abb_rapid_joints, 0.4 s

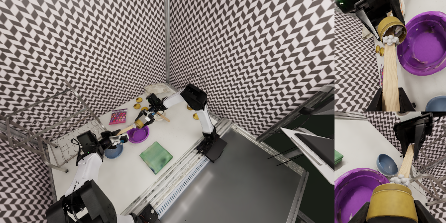R joints 16 118 72 4 -69 -84, 399 -29 132, 1 97 -26, 74 17 65, 62. L joints -10 99 63 -7 46 102, 410 111 164, 38 -80 -46, -53 23 -82, 19. Camera -33 141 765, 45 -45 -77, -71 -71 0
T_ROB_R: MoveAbsJ [15.8,118.1,72.1,3.6,-68.7,-83.9], vmax, fine, tool0;
T_ROB_R: g_MoveTo 62.1;
T_ROB_L: MoveAbsJ [-10.2,98.7,63.4,-6.5,46.1,101.8], vmax, fine, tool0;
T_ROB_L: g_MoveTo 19.5;

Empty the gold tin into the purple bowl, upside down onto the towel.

T_ROB_R: MoveAbsJ [15.7,118.6,72.8,3.4,-69.4,-84.6], vmax, fine, tool0;
T_ROB_R: g_MoveTo 21.6;
T_ROB_L: g_MoveTo 0.0;
